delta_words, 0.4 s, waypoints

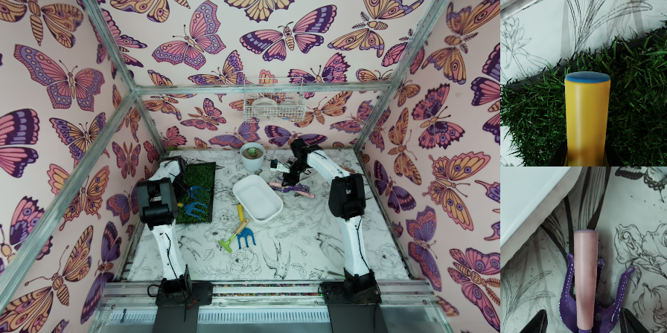R 159 834 595, -40 91 8, 22 1 98, 53. L -362 859 483, -28 94 -20, 28 28 92, 22. Camera 905, -1 77 63, 100 1 0

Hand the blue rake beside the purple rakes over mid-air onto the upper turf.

R left 1 down 42 tipaway 1 ccw 1 tipleft 2 open 1 L away 1 tipaway 0 close 22
